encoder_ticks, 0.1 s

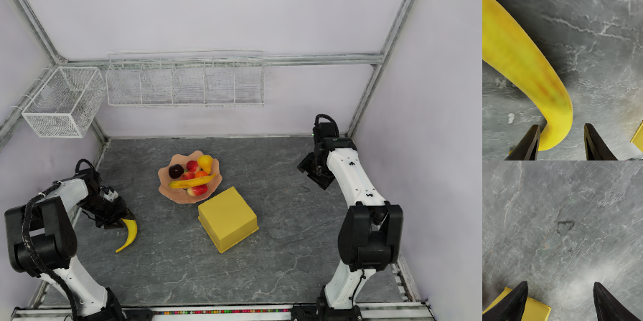R joints 0 101 90 -60 0 43, 399 -307 165, 31 0 -95, -65 -73 -21, 66. L joints 17 104 67 -54 19 -8, 310 345 46, 6 -31 -95, 42 -85 31, 44. Camera -116 -58 892, 63 -1 -77, -2 -100 -1
2051,3194,3068,1362,2053,2532,66,2243,3235,2808,1431,2261,1957,44

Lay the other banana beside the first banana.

2051,3194,3068,1362,2053,2532,66,2211,3220,2887,1342,2259,2002,45
